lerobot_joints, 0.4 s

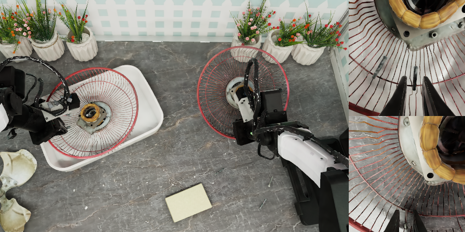R joints 8 112 65 -14 -9 -6, 437 -213 25, 46 22 -86, 32 -95 -8, 18. L joints 5 115 87 -52 23 69, 419 283 72, 18 -36 -92, -90 -43 -1, 18. Camera 72 1 867, 43 -3 -90, -2 -100 2
{"right_j1.pos": 8.4, "right_j2.pos": 111.7, "right_j3.pos": 65.2, "right_j4.pos": -13.7, "right_j5.pos": -9.2, "right_j6.pos": -6.4, "right_grip.pos": 19, "left_j1.pos": 4.9, "left_j2.pos": 115.0, "left_j3.pos": 86.7, "left_j4.pos": -51.7, "left_j5.pos": 23.0, "left_j6.pos": 69.2, "left_grip.pos": 19}

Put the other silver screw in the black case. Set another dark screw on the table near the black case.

{"right_j1.pos": 8.1, "right_j2.pos": 111.5, "right_j3.pos": 64.2, "right_j4.pos": -13.4, "right_j5.pos": -9.6, "right_j6.pos": -6.5, "right_grip.pos": 0, "left_j1.pos": 4.9, "left_j2.pos": 114.9, "left_j3.pos": 86.3, "left_j4.pos": -51.4, "left_j5.pos": 23.0, "left_j6.pos": 69.2, "left_grip.pos": 0}
